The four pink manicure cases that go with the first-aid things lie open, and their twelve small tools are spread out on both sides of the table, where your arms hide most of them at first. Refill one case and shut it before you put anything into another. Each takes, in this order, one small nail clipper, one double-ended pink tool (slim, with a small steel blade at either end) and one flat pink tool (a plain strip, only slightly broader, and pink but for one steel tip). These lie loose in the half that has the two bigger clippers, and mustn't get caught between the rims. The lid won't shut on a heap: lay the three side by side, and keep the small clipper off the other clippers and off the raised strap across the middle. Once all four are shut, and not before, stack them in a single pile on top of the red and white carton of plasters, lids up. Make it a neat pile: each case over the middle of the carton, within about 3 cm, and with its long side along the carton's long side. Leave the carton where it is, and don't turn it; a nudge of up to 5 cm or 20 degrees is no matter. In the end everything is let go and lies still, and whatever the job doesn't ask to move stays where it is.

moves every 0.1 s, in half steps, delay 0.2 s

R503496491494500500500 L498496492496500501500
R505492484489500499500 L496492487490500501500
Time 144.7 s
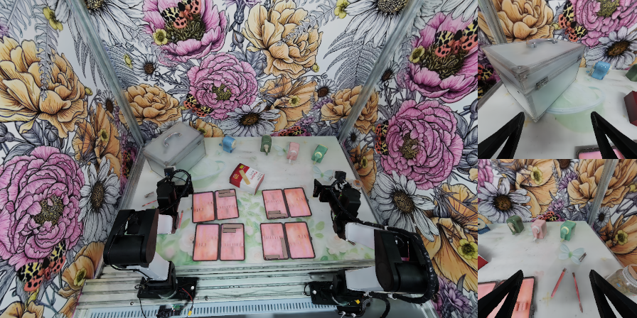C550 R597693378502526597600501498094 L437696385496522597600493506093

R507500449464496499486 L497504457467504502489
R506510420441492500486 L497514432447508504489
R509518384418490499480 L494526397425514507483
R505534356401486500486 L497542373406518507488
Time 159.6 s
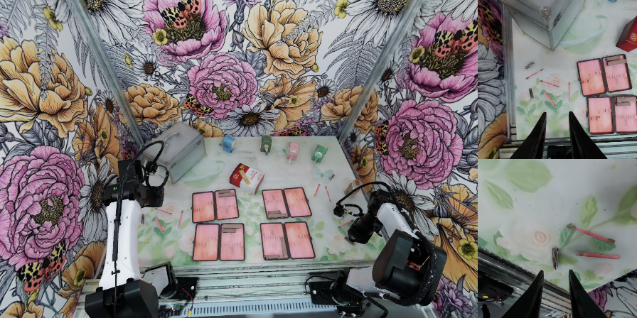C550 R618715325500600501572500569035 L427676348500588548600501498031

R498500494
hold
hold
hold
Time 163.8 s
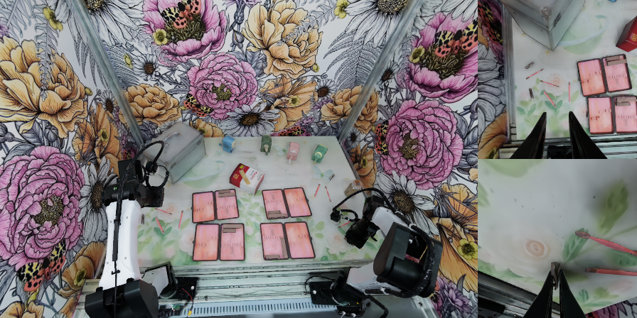C550 R618724324500600499573500569008 L427676348500588548600501498031

hold
R500482500
R500466500
R492430496499510503500
R485400492499520503500
R430412499499530503500
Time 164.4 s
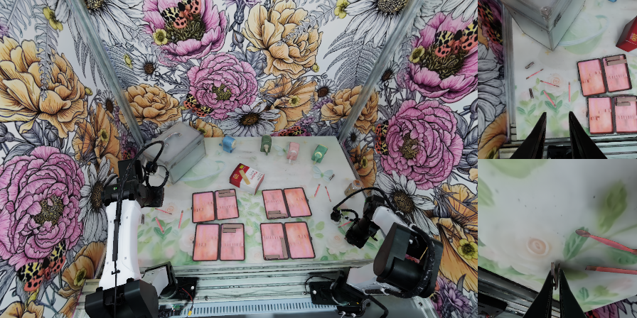C550 R618722324500600499573501569009 L427676348500588548600501498031

R377438503497534503500
R334470513495524506500
R332480526501520504500
R334486538506518505500
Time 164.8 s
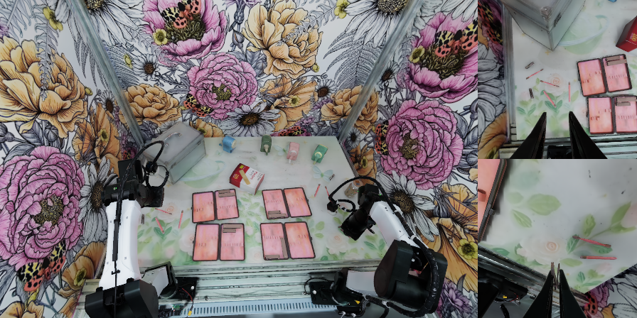C550 R606710327501600501576498565009 L427676348500588548600501498031

R332490545508514506500
R332502541506512506500
R330510539506508506500
R327514549511502509500
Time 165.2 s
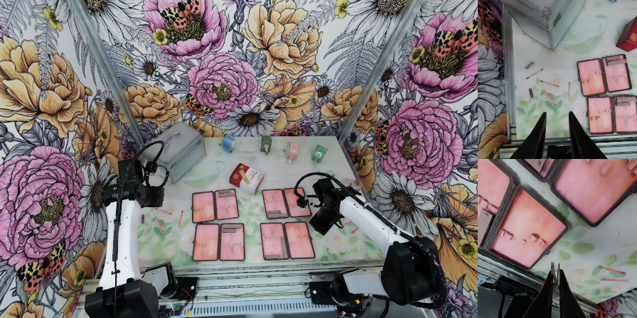C550 R581708331500600501574499568009 L427676348500588548600501498031

R322518561514496512500
R366534547512496511500
R409550529506496506500
R465552503498500501500
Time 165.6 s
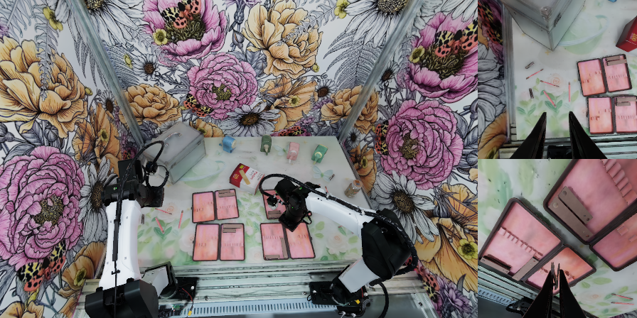C550 R550713336499600502568499573009 L427676348500588548600501498031

R493546492494502495500
R502528493
R502518493
R497510499
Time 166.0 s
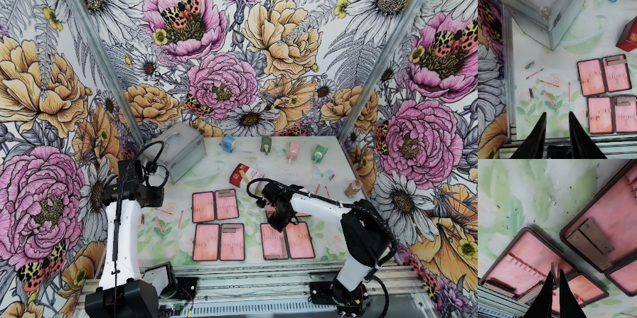C550 R544720337500600501567500574009 L427676348500588548600501498031

R497508499
R497508499
R497508499
R499508496
R499506498
hold
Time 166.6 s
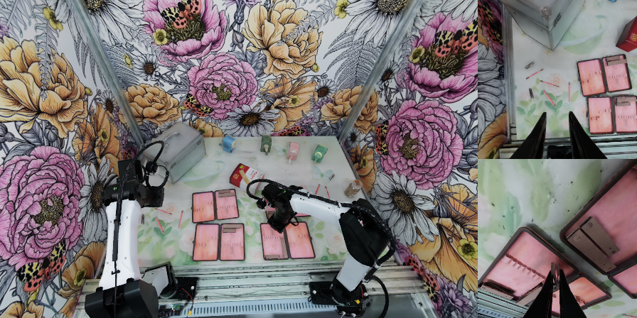C550 R544720337500600500568500573009 L427676348500588548600501498031

hold
hold
hold
R500500500500498500514
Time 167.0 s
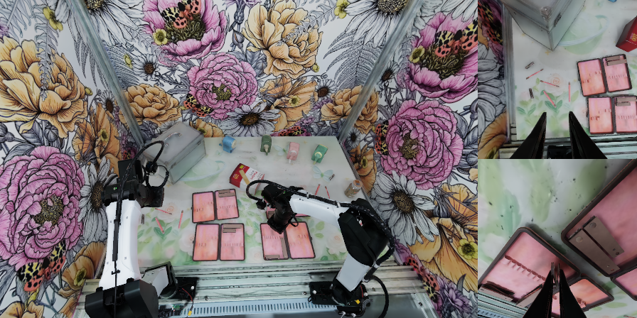C550 R544721336500600500568500573009 L427676348500588548600501498031

R500500500500498500510
R500486500500498500505
R500472500
R524448509497504499500
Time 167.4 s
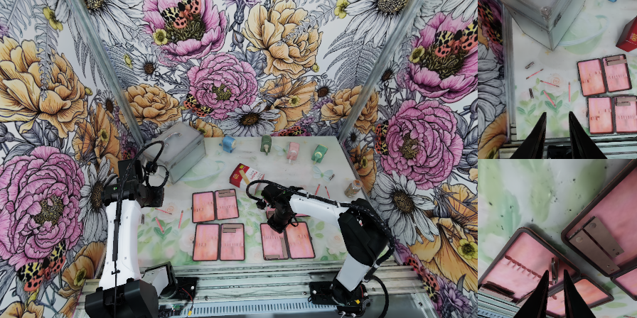C550 R544721336500600500568500573019 L427676348500588548600501498031

R549426522497510499500
R587422548500520500500
R617428566500528500500
R630446578500536500505
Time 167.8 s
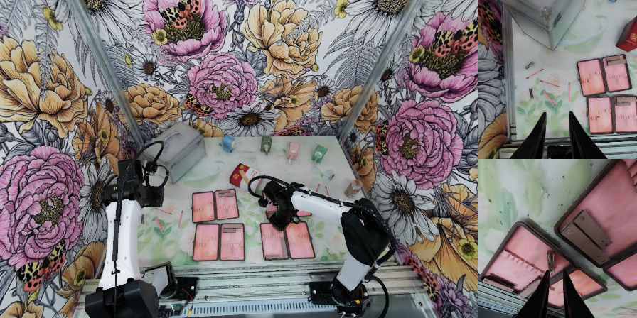C550 R547717338501600498571500571018 L427676348500588548600501498031

R628458585503538501505
R626474586504540501505
R625490584500542500500
R626504580497542499500
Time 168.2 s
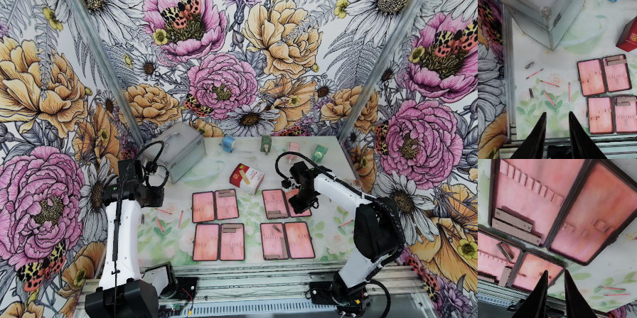C550 R565710351500600499584500554023 L427676348500588548600501498031

R628508579497544499500
R625510578497542499505
R623512576497540499505
R605512567499534498500
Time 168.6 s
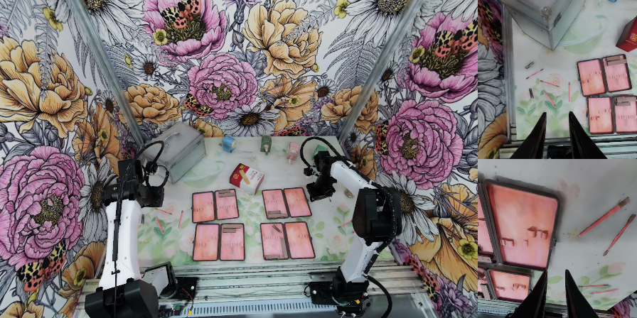C550 R589712367500600499597501526025 L427676348500588548600501498031

R589510556500528500500
R565506538502520499500
R550500532502514499500
R529496518501508497500
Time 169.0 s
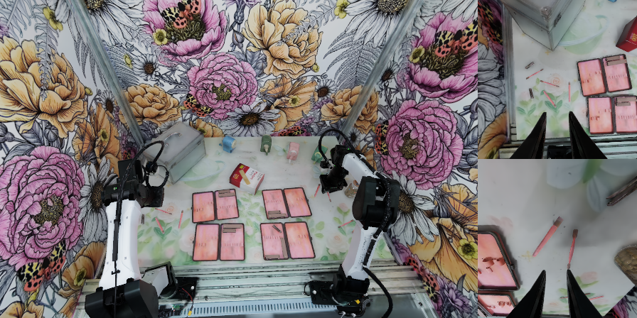C550 R604715378499600500600501509029 L427676348500588548600501498031

R516494512
R511492501
R509492501
R509492501
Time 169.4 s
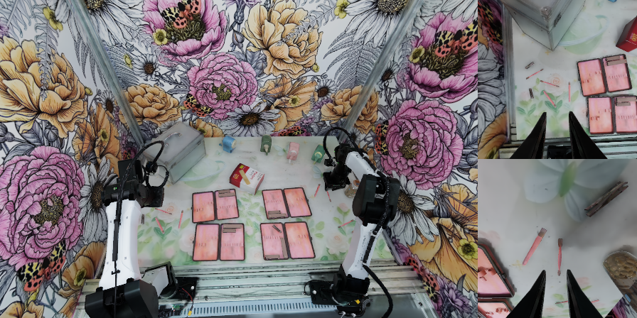C550 R609716382500600501600500504029 L427676348500588548600501498031

R509492501
R509494501
R508498499
R508500498
R506502498
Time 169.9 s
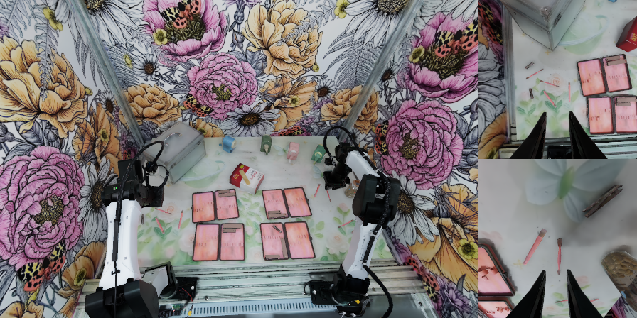C550 R609715382500600501600500504029 L427676348500588548600501498031

hold
hold
hold
hold
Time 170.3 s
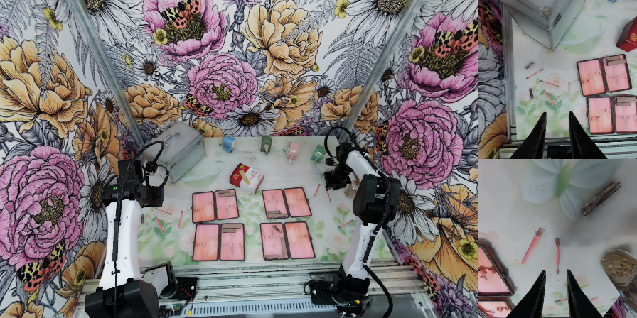C550 R610715382500600501600500503029 L427676348500588548600501498031

R500516500
R502532499
R503546497
R502556493
R501552496
R501542502
R501534504
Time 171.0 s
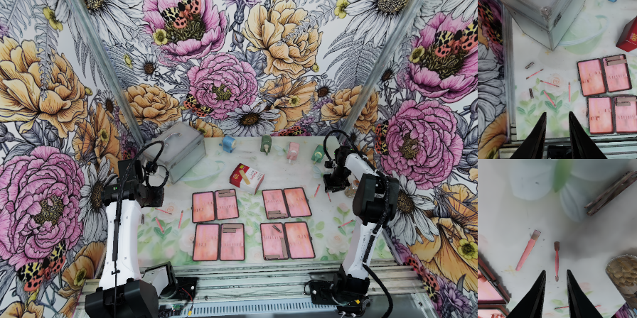C550 R610721381500600500600500503029 L427676348500588548600501498031

R501532502
R499526498
R499522496
R498522494499500503495
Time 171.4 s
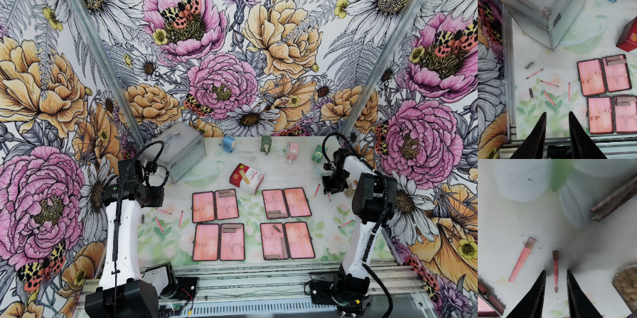C550 R611724382500600501600500503029 L427676348500588548600501498031

R498522494499500503495
R500522494498500501492
R500522494498500501492
R500522494498500501492
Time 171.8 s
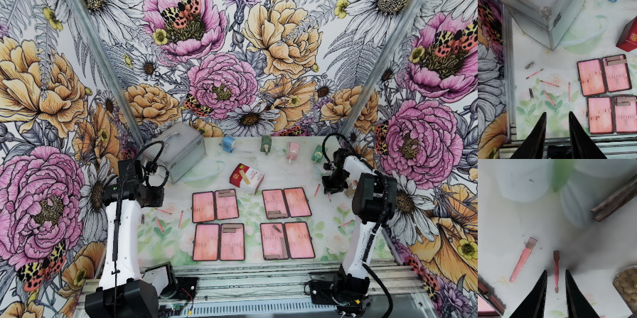C550 R610724382500600501600500503025 L427676348500588548600501498031

R499522492498500501492
R501522491496500501493
R501522489496500501495
R501522489496500501495
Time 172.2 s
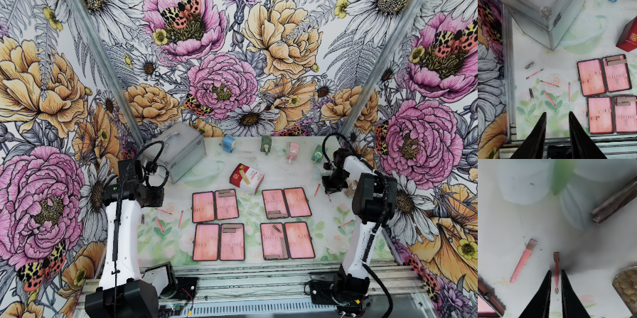C550 R610724382499600502600500503012 L427676348500588548600501498031

R500520487496500501495
R500522487496500501495
R500522487
R500522487
